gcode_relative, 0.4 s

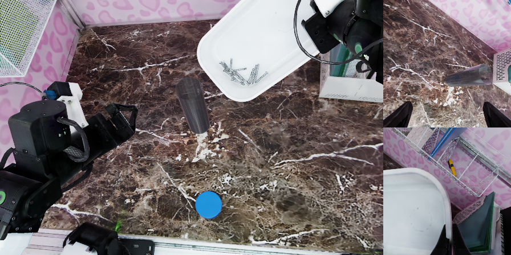R 395 -121 360, 90 25 -37, 41 -79 45, 5. L 241 246 229, 77 -19 -61, 20 -84 51, 92. Camera -4 -2 710, 42 17 -89, 7 -98 -16

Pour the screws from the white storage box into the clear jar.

T1 G91 G1 X15.0 Y47.1 Z31.0 A-4.5 B-7.2 C4.7 S0.0
